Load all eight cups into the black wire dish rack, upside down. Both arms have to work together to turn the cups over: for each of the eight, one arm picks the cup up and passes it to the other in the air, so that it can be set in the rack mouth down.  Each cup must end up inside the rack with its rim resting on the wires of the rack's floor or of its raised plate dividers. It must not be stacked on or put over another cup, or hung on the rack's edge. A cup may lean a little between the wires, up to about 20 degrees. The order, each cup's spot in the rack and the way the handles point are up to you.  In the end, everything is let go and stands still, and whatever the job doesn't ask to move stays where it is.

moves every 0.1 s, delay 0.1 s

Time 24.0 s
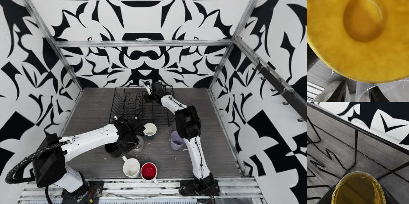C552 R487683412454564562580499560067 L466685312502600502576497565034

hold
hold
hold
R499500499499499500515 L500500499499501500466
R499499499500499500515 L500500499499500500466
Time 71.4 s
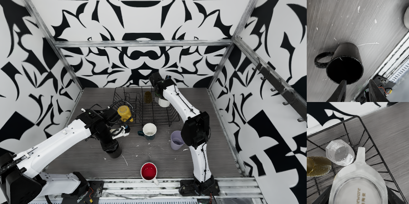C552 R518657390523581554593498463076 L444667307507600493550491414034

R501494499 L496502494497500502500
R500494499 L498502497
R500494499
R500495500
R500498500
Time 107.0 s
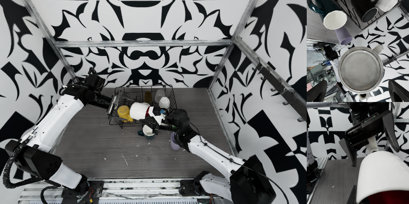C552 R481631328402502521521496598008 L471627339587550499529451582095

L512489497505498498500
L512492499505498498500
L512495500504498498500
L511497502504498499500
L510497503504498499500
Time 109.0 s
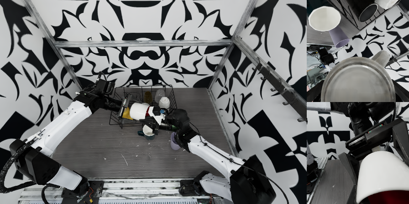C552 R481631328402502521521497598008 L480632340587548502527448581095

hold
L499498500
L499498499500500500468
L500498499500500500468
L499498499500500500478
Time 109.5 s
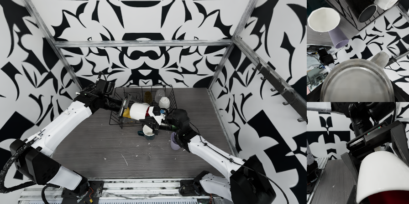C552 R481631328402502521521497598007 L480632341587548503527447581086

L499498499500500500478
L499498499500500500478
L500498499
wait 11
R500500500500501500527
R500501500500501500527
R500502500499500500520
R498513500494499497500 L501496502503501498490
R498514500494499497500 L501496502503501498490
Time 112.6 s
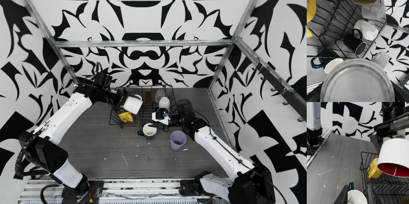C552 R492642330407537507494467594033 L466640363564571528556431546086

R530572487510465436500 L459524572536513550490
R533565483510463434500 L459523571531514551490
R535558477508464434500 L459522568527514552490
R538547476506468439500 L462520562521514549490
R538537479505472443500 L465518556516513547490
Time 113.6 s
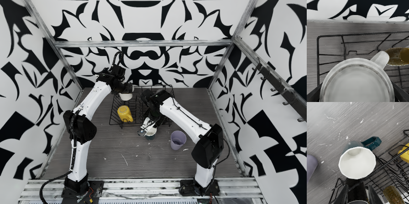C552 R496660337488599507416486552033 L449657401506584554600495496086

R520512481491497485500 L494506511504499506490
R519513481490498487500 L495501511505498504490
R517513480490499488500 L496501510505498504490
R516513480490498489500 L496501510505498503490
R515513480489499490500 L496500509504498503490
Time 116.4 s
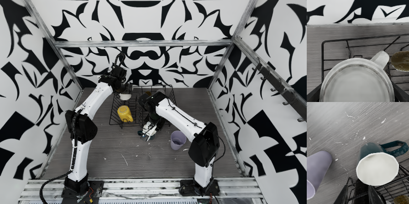C552 R501665331502600498413502550033 L448662403500583556600501497086

R499519498 L503522499503498499490
R497517501 L502507503507498498490
R497517501 L501501504508498498490
R496510502 L501488505508499497490
R496509502 L501488504508499497490
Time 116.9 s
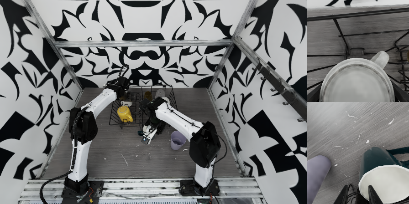C552 R502673331502600498413503550033 L448679402498585552600503498086

R497509502 L502488504508499497490
R498510500 L501493502507499498490
R499507500 L501490502506499498490
R498505500 L500491502505499498490
R498504500 L499493500504499499490
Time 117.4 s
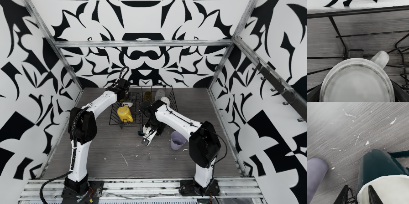C552 R501677331501600498413502550033 L449680403499583555600502498086

R499506499 L499496499503499499490
R499506499 L498498498
R499506499 L498501497
R499505500 L497503496
R499503499 L497503495
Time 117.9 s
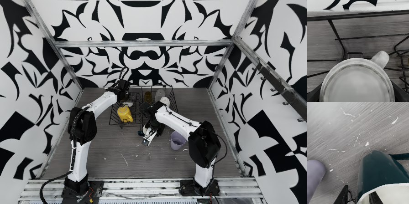C552 R502679331501600499413502550033 L449681404500582558600501499086

L498503496
L498503496
L498503496
L497503496
L498503496
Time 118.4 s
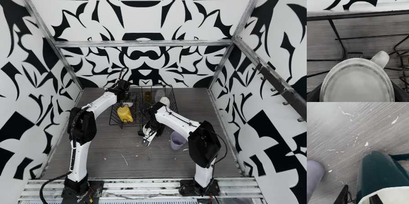C552 R501680331501600499413501550033 L449681404500581558600501499086

L498503496
L498502496
L498502496
L498502496
L498502497
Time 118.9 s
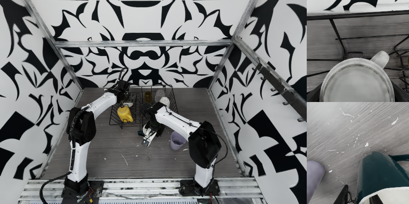C552 R501680331501600499413501550033 L449681404500581559600500499086

L498502497
L498502497
L498502497
L498502497
L498502497
L498502497
L498502497
L499502497
L499502497
L499502498
L499502498
L499502498
L499502498
L499502499
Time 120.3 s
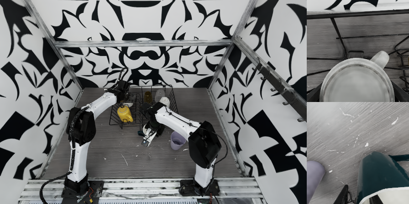C552 R501680331501600499413501550033 L449681403500581558600501500086

L500502499
L500502499
L500502499
L500502499
L500502499
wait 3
R500500500500500500466 L500502499500501500514
R500500501500500499466 L500502499500501500510
R500500501500500499487 L500501500500501500509
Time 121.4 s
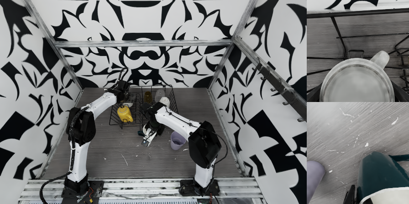C552 R501680331501600499414501550006 L448683401499583556600502499095

R501500500500500499494 L503494507503500498500
R501500501500500499494 L504489511505500497500
R501500501500500500494 L504489511505499497500
R502498498499500499494 L503486508504499498500
R503496494 L502485505502500498500
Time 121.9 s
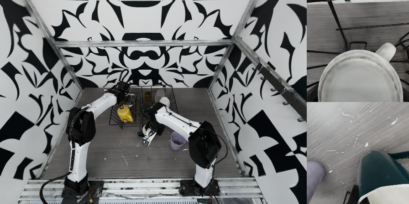C552 R501680331501600499414501550006 L448682401499583556600502499095

R501486489496503501494 L500479501
R499475483493505504494 L499473497498500500500
R492462480490511512494 L502463495498500498500
R484451479489516521494 L505455495499501496500
R478444478486523530494 L509451485499503487500
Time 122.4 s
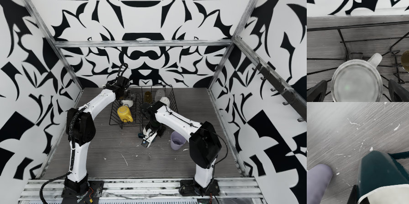C552 R501675325498600490417504556006 L449669404500581559600501499095

R477441475483528536494 L513447476499505480500
R476438478479534540494 L518442461499507469500
R474437479476537544494 L521439453500509461500
R470435486473539548494 L520447443500511454500
R467430494473540552494 L524451441501512448500
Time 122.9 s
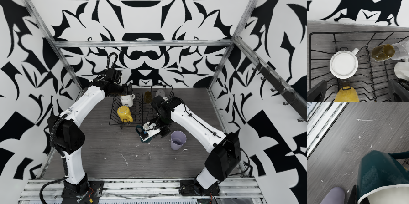C552 R498657317455587480450493586006 L453647389530575560595469491095

R465422507474540555494 L527456436502514444500
R466414516476540557494 L529454434503515441500
R469409523479538558494 L528450432505516440500
R474406526483536558494 L525445433506516440500
R478409529486532555494 L521445435507515444500
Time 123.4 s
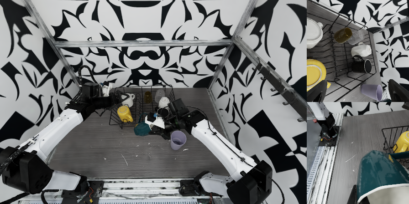C552 R492642318414551500508514599006 L458636361574539555554417485095

R482411531488532553494 L517447436507515447500
R486415530491529550494 L514456443506514455500
R488416529495528546494 L512463447505513461500
R490421524501522540494 L512474459504511472500
R492425518506516533494 L509483468503509481500
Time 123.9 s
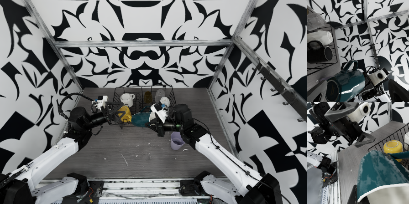C552 R486634326406523525533546582006 L463627340588492547501402481095

R496430512512510526494 L505486480503506488500
R499436508517506520494 L503491488502504493500
R501443504519503517494 L502494492502503496500
R501448502519501514494 L502498494501503498500
R501450500520501513494 L502501495
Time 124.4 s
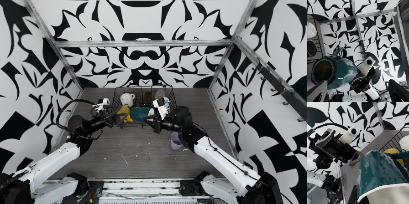C552 R486630329406516531535553577006 L463623337588484544493403479095

R501451500520501513494 L502503495
R501452500520500512494 L502504496
R501457500518500511494 L501504497
R500465500515500509494 L501502499
R500472501512500507494 L501502500
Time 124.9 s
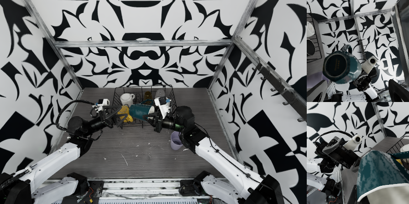C552 R486624329406508533533548581006 L464623336589483543492403478095

R500477501510500506494 L501502500
R500481501509500505494 L500502501
R500484500507500504494 L500503501
R500489500505500503494 L500502501
R500494500503500501494 L500502501
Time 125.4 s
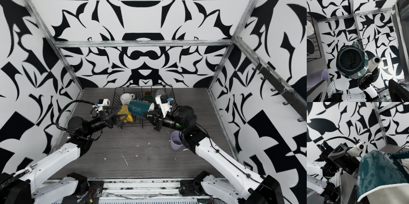C552 R486619329406501533531543585006 L464624336589483542492403478095

R500497500
hold
hold
hold
L505502502499499499500
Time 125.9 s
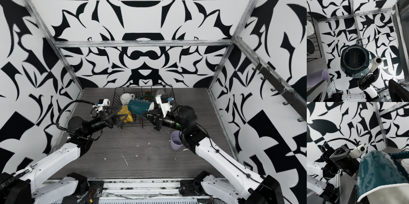C552 R486618329406500534531541586006 L464624336589483542492403478095

L510503502499499498500
L514502502499499497500
L513498504501497496500
R500502500 L512493505502496496500
R500502500 L511491506502496497500
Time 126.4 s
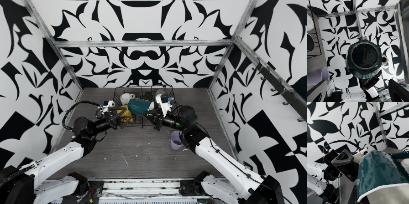C552 R486618329406500534530541586006 L470627335590484540491402482095

R500502500 L511489508503496497500
R500502500 L511486510504496498500
L510482513505496498500
L510479514505496498500
L506482511505496498500
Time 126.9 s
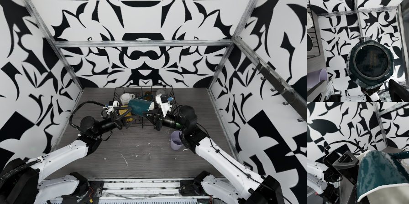C552 R486618329406501533531542586006 L475627337590484541490402482095

L505485511504497498500
L504488511503497499500
L505486512503497498500
L505486512503497499500
L504486512503498499500
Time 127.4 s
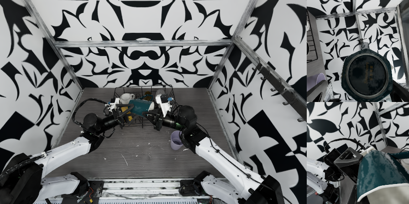C552 R486618329406501534531542585006 L477625340589483542490402482095

L504486512503498499500
L503488511503498499500
L501490508503498499500
L500490505503498499500
L500490504503498499500
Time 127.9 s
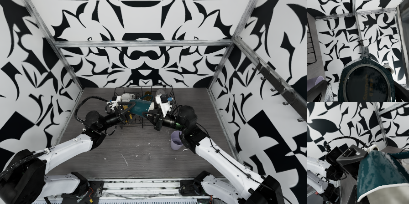C552 R486618329406501533531542585006 L479625342589483542490402482095

L500490505503498499500
L500489505503498499500
L499491504503498499500
L499494502
L499498501
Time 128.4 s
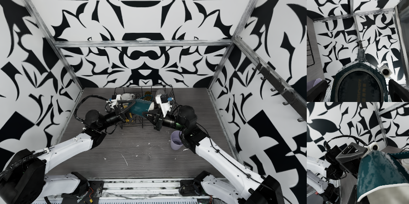C552 R486618329406501533531542585006 L479622343588482543490403479095

hold
hold
hold
L500499500500500500460
L500499500500500500460
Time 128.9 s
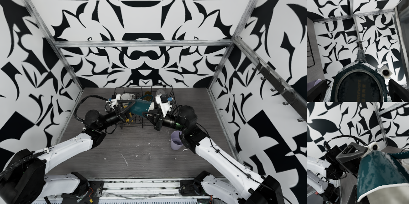C552 R486618329406501533531542585006 L479622343588481543490403479077

L500499500500500500477
L500500500499500500479
L500500500499500500479
L500500500499500500479
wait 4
R500499500500500500528
R500499500500500500528
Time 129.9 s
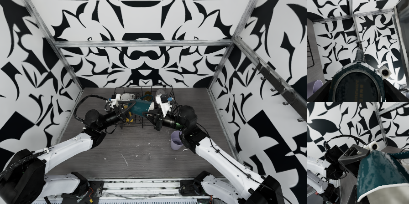C552 R486618329406500534531541586013 L479622343588481543490403479075

R499502500499500500520
R499507501497500499500 L500497498
R499507501497500499500 L500497498
R499507501497500499500 L500497498
R504508497497499498500 L496497498503501500490
R508509494496498498500 L493497498503502500490
R519517491492499495500 L490502502504503504490
R528527488488500491500 L487509506506503507490
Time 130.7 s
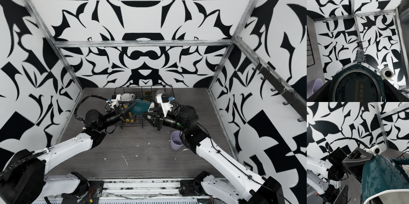C552 R489615328406499534530540587033 L478623343590483541491403479075

R540543488481506483500 L492521516510504517490
R544558487475509476500 L500530523513505525490
R548577488464515467500 L508535531518508533490
R551591490455519461500 L511533533524512538490
R557599489449524456500 L510533538529514544490
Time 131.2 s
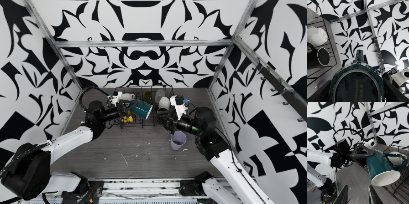C552 R504616324412517545548540578033 L478634354593507537519407468075

R566604485446528452500 L509537541531516548490
R573605481444530450500 L508540543531516551490
R577604477443531449500 L507544545531516552490
R576599472445529451500 L506544544529515551490
R573590468447528454500 L508541541527515549490
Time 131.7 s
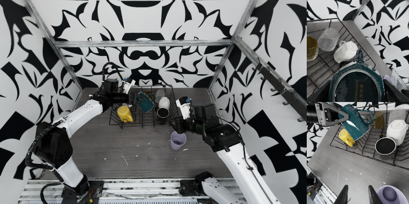C552 R523637327452572550587534536033 L483645377581548534557452433075

R567577466453525459500 L509534534523514542490
R561565465457522464500 L509526531521512536490
R549551466465517472500 L507516523516509525490
R538540467470513478500 L507507519512506516490
R528528468476509485500 L504501511507504508490
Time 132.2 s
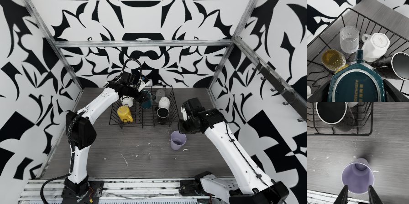C552 R538655326489595528599509507033 L487656388560571538557495418075

R522522469480506489500 L503497507505503502490
R519519469482504491500 L503495504503502499490
R517518469482504492500 L504494503502501498490
R516518469482503492500 L504494504502501497490
R516518469482503492500 L505493504502500497490
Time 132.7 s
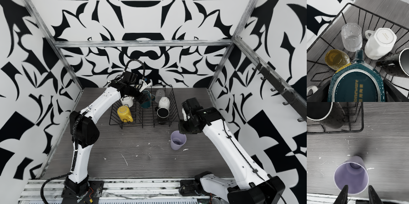C552 R540656326493596526600506504033 L487657389557573538556500417075

R514517471483503493500 L505493504502500497490
R512515474485502494500 L505493504502500497490
R509511477488501495500 L505494503502500497490
R507508481490500497500 L504497502
R504505486493500498500 L503499501
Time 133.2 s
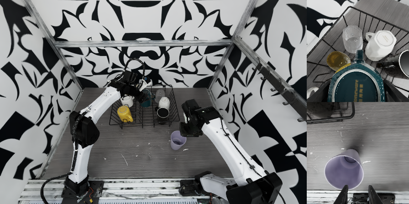C552 R542659321499599515600501501033 L487655390558571540556501417075

R502503491496500499500 L503500500
R500502495 L502501499
R500500498 L501502498
L501502498
R499499501 L500502499
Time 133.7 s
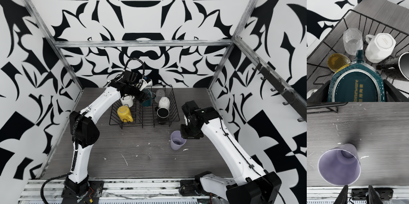C552 R543660318500599511600500500033 L488655390559570540556501417075

R499499501 L500502499
R499499501 L500502499
R499499501 L499502499
R499499501 L499502499
L499502499
R499506502 L500510498
R500512504 L501518497499499501490
R500517505 L501523497
R500518508 L502517498502498501490
R499518509 L502510502505498499490
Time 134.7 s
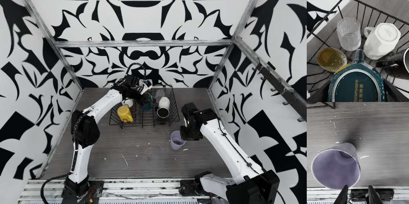C552 R544665318501600509600499500033 L489666388557574536555497417075

R499518510 L500505505506497499490
R499512509 L498494507507497499490
R499511509 L498489508507497498490
R498510509 L498489508507498498490
R499512508 L497493506506498499490
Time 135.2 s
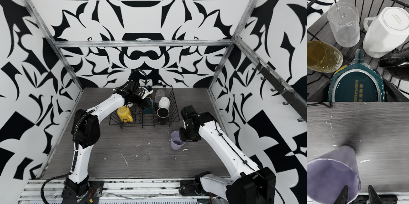C552 R544671319501599510600499499033 L490674388558573536556497417075

R499508507 L496491504505498500490
R499508506 L496491504505498500490
R499508506 L494494504504498501490
R499509505 L494497504504498501490
R499509505 L494500504504498501490
